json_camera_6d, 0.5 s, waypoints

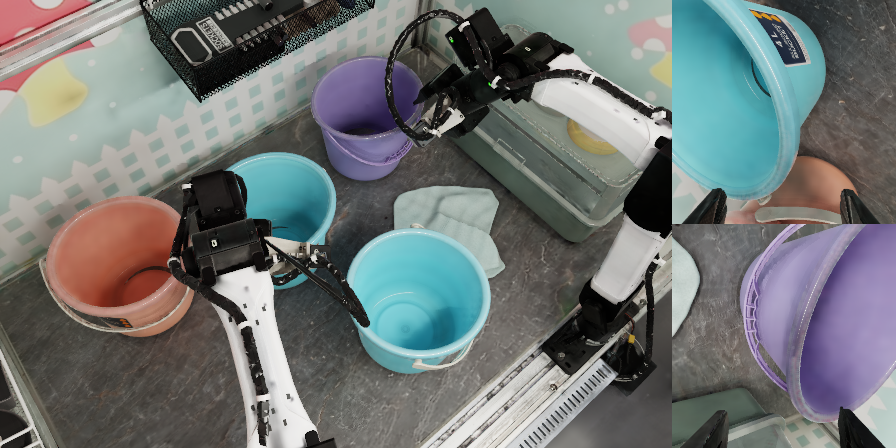R 171 -197 990, -42 13 90, -64 -74 -19, 59. L -123 50 831, 0 6 100, 1 100 -6, 58. Camera 962, 0 -52 -86
{"right": {"position": [0.171, -0.197, 0.990], "rotation": [-0.643, 0.656, -0.395, -0.641, -0.743, -0.191], "gripper": 0.059}, "left": {"position": [-0.123, 0.050, 0.831], "rotation": [1.000, -0.008, 0.001, 0.008, 0.998, -0.065], "gripper": 0.058}}

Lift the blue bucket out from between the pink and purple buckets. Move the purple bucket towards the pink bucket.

{"right": {"position": [0.171, -0.198, 0.990], "rotation": [-0.642, 0.657, -0.395, -0.641, -0.743, -0.194], "gripper": 0.058}, "left": {"position": [-0.118, 0.054, 0.830], "rotation": [1.000, 0.018, -0.009, -0.019, 0.994, -0.104], "gripper": 0.058}}
